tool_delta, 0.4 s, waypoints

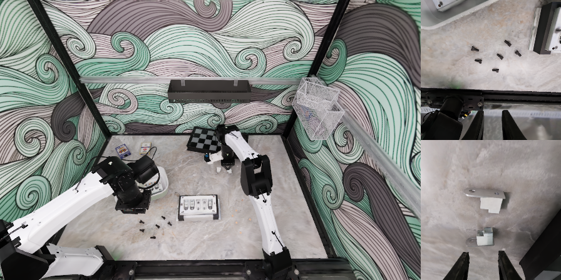R 97 794 580, 8 100 1, -2 -1 100, 33. L -243 654 278, -1 100 0, 100 1 4, 21. Camera 854, 1 72 69, 100 -1 0

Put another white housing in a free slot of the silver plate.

R492502516502498499501 L500500500500500500499
